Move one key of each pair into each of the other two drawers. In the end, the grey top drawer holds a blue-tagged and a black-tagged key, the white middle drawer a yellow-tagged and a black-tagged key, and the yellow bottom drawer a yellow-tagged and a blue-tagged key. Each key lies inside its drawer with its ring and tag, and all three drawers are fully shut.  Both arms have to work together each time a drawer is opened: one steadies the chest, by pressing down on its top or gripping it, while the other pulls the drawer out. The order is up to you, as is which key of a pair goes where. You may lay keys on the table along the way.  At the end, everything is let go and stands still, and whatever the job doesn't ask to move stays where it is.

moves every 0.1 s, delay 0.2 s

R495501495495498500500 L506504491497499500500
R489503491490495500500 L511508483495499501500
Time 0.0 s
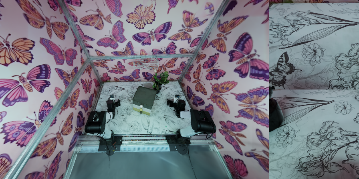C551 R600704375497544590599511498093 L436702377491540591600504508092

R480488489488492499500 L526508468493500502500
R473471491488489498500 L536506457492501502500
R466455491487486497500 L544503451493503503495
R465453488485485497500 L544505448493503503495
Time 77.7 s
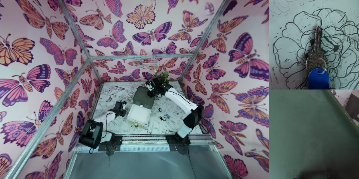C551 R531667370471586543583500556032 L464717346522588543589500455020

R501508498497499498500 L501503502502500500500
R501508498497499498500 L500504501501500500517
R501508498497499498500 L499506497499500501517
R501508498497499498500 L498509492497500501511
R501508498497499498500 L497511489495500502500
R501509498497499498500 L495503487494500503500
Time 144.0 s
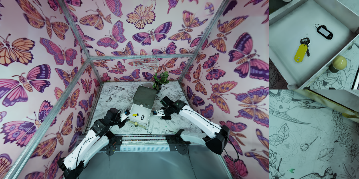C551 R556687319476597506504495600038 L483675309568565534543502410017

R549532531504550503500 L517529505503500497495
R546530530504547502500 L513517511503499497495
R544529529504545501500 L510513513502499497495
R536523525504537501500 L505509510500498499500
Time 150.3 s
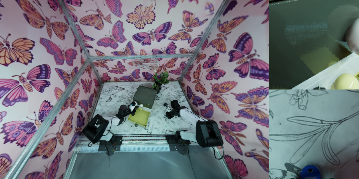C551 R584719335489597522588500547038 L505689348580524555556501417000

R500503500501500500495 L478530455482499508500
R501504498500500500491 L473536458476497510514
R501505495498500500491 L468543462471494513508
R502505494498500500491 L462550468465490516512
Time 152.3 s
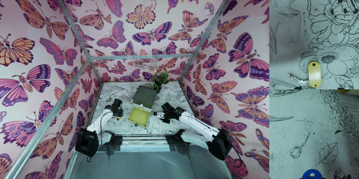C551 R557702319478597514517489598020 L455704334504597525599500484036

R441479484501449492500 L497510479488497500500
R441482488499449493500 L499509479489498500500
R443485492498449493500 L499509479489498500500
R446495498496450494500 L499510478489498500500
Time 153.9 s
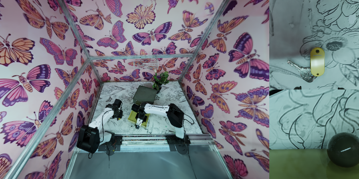C551 R508714315490597480407499538020 L454707329502599513599500488036

R503502497496500499500
R504501497496500499500
R504501497496500499500
R503501497496500499500
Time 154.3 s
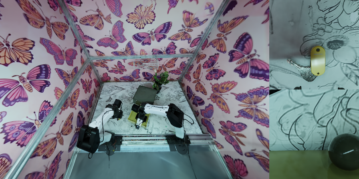C551 R508715315490597479407499538020 L454708329502599512599500488036

R503500497497500499500
R503500497
R502498498
R501498499
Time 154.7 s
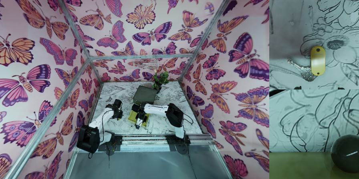C551 R508715314491597477407500538020 L454708329502599512599500488036

hold
hold
hold
hold
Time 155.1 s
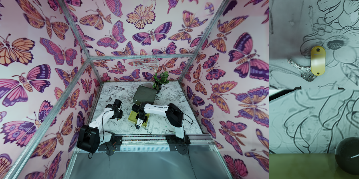C551 R509715314492597476407501538020 L454708329502599512599500488036

R498502502 L501503511502501500500
R497505502501500502500 L503507522504502500500
R498504501501500501517 L503517522504502500500
R500504500500500500517 L503522520504501499500
R503504499499500499511 L502521513504501499500
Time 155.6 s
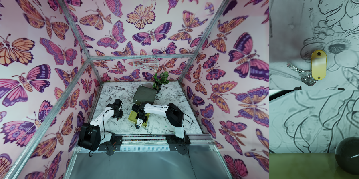C551 R509715314491597476407501538023 L454710330501599511599500488036

R505503497499500498500 L501517508503501500500
R507494498499500497500 L501509505
R509484499500501495500 L501503504502501500500
R511464504505505497500 L501500503
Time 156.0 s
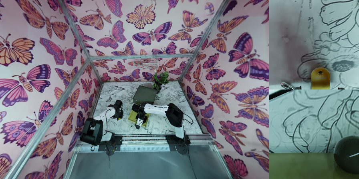C551 R509715314492597476407501538036 L454717332501599511599500489036

R510447512510510499500 L501499504
R513440511515520503500 L501499504
R514439509519530506500 L501499504
R527454505516541507500 L501499504
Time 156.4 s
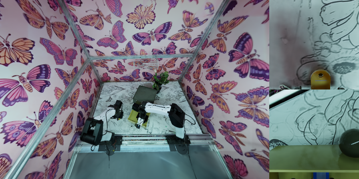C551 R511707314493597478409503541036 L453718332501599511599500489036

R539472503511549507500 L501499504
R544487504507553508513 L501499503
R543491509505556510513 L501499502
R543493515505558513515 L500499502
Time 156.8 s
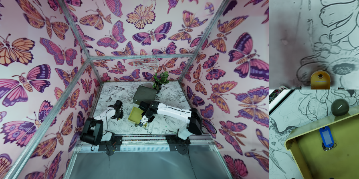C551 R522693313482598495429491570039 L454718332501599512599500488036

R543494517505558514509
R544495517505557514514
R545496518505557513510
R544497519504557513510
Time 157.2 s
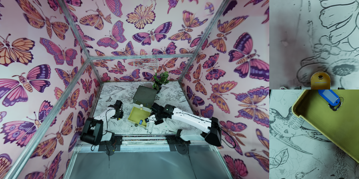C551 R539692313476597508477486596058 L454718333501599512599500488036

R544498521504557512505
R538497527503556511500
R534497531502555510500
R531498536501555509500
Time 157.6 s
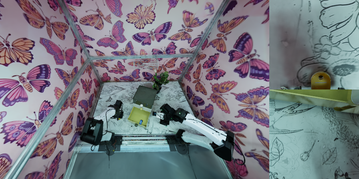C551 R555692317475594524533485593069 L454718333501599512599500488036

R530500538500556508500
R529500540499555507500
R528498542500555506500
R524493541502549506500
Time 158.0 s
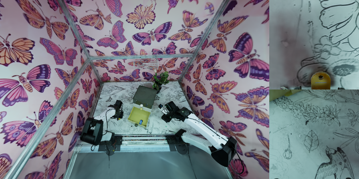C551 R566693324485594530578493563069 L454717333501599513599500488036

R520489539505543505500
R513489532506532504500
R508490526507522503500
R504490521508514502500
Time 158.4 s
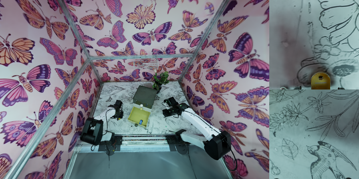C551 R574695331496596526598499521069 L454717333501599513599500488036

R502490519509509501500
R501490518509506500500
R501490517509504500500
R501490517509504499500
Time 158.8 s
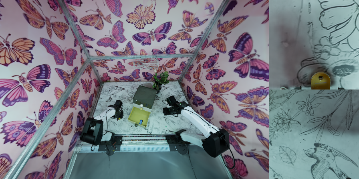C551 R575695333497597525600501509069 L454717333501599513599500488036

R501490517509503499500
R501491515508503499500
R500493510505502500500
R500496505503501500500
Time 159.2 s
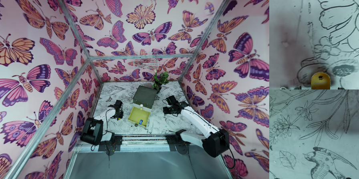C551 R575694335498596529600500507069 L454717333501599513599500488036

R500498502
hold
hold
hold
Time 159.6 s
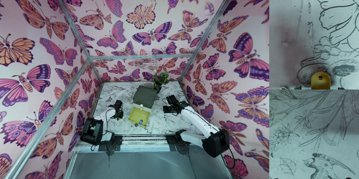C551 R575692338499594533600499505069 L454717333501599513599500488036

hold
L501503502
L501505503502500499500
L501507502
L501508500
L500510496500500500495
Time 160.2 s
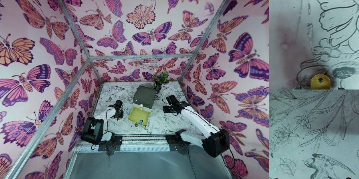C551 R575692338499594533600499505069 L454718334501599513599500488036

L499511493499500500495
L498510491498500500491
L497510488496500501491
L497507488496500501491
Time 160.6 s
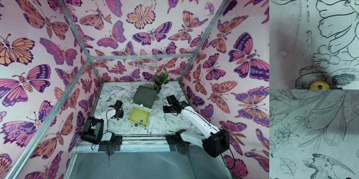C551 R575692338499594533600499505069 L454719334502599515599500488031

L497505488496500501491
L498500489495500501491
L498496491495500501491
L499488490495501501491
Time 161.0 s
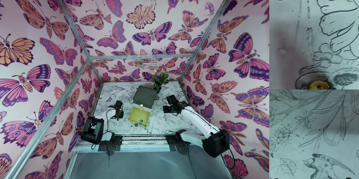C551 R575692338499594533600499505069 L454720334502599514599500488020

L500482491496502500495
L507469489497511500495
L514458486499520499495
L527452484501533499506
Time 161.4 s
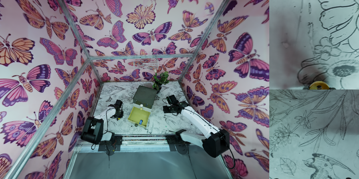C551 R575692338499594533600499505069 L454716333501599511599501487019

L534453480501542499500
L538460476501547500500
L538466476501549501500
L543474477503550501500
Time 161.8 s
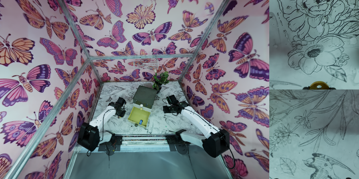C551 R575692337499594533600499505069 L463701332505599516589502455019

L547480480504550501500
L552488481503550501500
L554494483502549502500
L560501486500549503500
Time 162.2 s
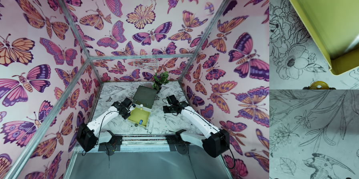C551 R575692337499594533600499505069 L478692326512598516555507416020

L565503488500549503500
L566508491499547502500
L563513492499544501500
L550525490497536499500
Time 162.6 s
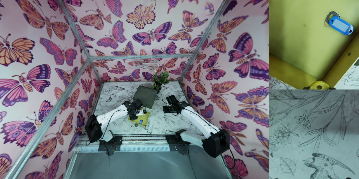C551 R575692337499594533600499505069 L498693322513599509506509401020

L539534488495529498500
L524537485493520498500
L515536483493513497500
L507531487494508498500
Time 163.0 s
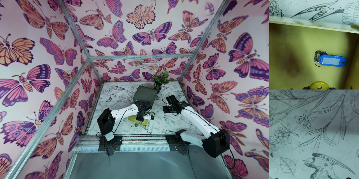C551 R575692337499594533600499505069 L513701320512599502471505405020

L503528490496504499500
L502522495496502500500
L499519496496501501500
L498513495496501501500
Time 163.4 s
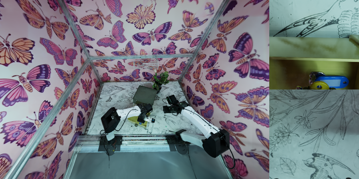C551 R575692337499594533600499505069 L515710318512599498463502407020

L497509494496501500500
L497507492497501500500
L497506492496500500500
L496506492496500501500
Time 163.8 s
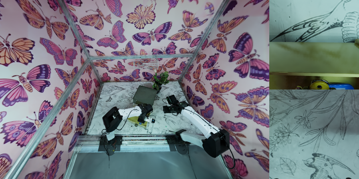C551 R575692337499594533600499505069 L516712319511599498462502407020

L496505493496500500500
L497505493497500501500
L498503495
L500501497
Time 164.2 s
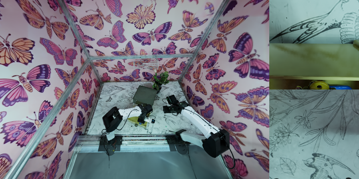C551 R575692337499594533600499505069 L516713318512599496462501407020

hold
hold
hold
L500504501500500499500
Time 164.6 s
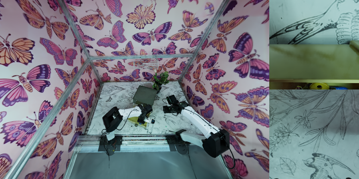C551 R575692337499594533600499505069 L516714317512599495462500407020

L502506502
L500505501500500500517
L500503500500500500517
L497501498500500501510
L495500497499499502500
